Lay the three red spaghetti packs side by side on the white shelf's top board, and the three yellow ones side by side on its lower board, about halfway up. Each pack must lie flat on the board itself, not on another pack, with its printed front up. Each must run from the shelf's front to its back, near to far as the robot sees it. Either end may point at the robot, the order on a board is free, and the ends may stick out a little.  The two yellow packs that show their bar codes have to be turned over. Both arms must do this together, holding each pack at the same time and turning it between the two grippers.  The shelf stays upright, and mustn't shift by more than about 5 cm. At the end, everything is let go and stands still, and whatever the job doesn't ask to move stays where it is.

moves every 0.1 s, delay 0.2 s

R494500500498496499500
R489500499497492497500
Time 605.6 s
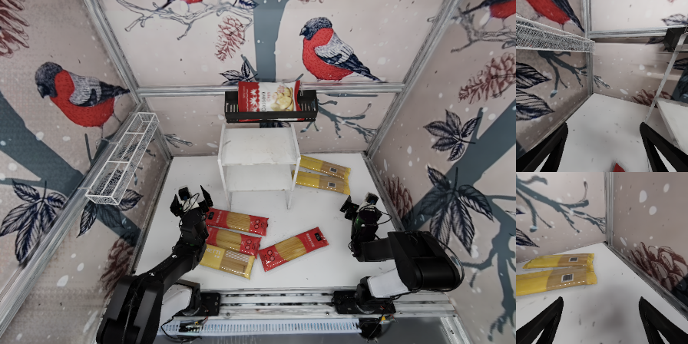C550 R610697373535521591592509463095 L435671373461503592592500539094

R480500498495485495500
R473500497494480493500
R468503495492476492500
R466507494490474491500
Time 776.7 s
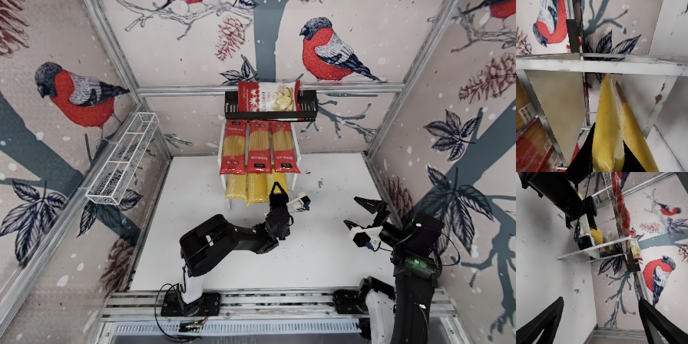C550 R576656339435520573514409539094 L518672379494495600498600505018

L502502500
hold
hold
hold
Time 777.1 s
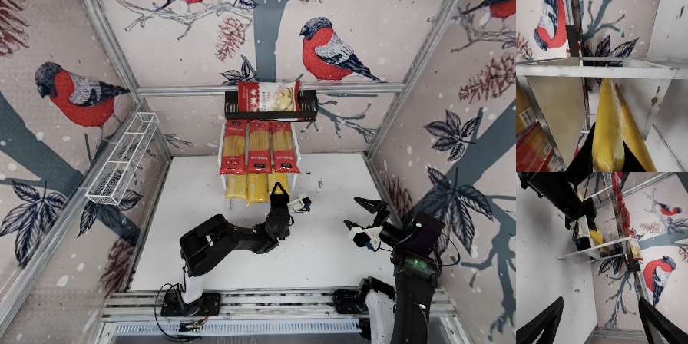C550 R576656339435521573515409539094 L519673379497496600496600504018

L498498500
L498498500
L499498500
L498498500
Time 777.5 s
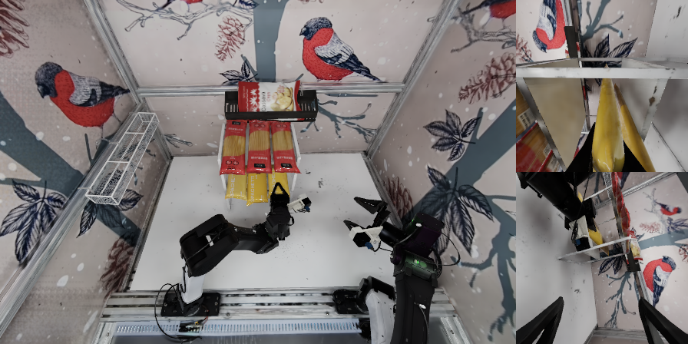C550 R576656339435521573515409539094 L519673379497496600496600504018

L498498500
L502502501
L506506503
L506513503
L505521502
L502525500498499501490
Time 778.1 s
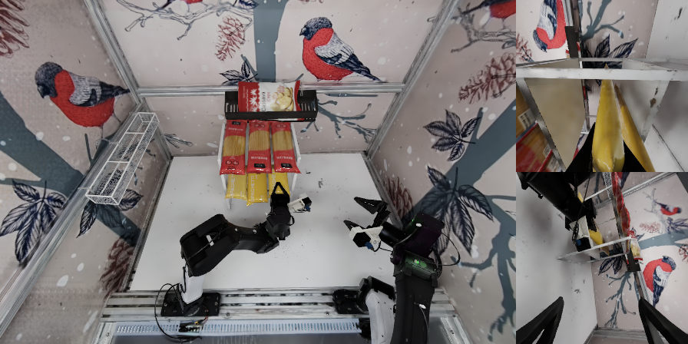C550 R576656339435521573515409539094 L520674380497496600496600504018

L500525499
L499521499498499500490
L498521498498499500490
L498522498497499501490
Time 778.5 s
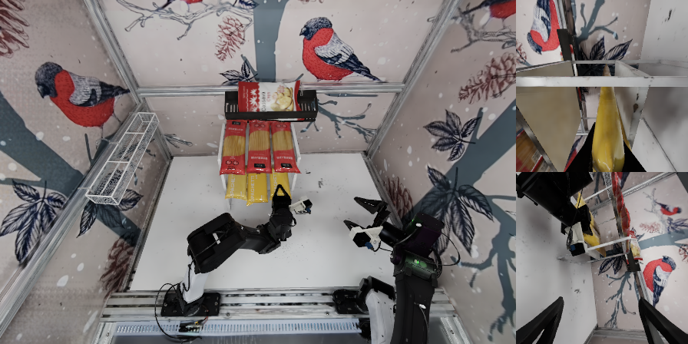C550 R576656339435521573515409539094 L521680380497498600495600502018

L497523498497499501490
L497520497497499502490
L496518497498499502490
L496516497498499503540
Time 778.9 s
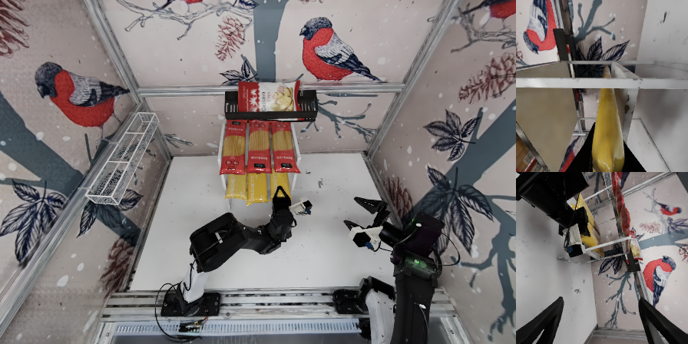C550 R576656339435521573515409539094 L521682381497499600496600501018

L496516497498499503540
L496516497498499503540
L496519497496499505516
L496522497496499507511
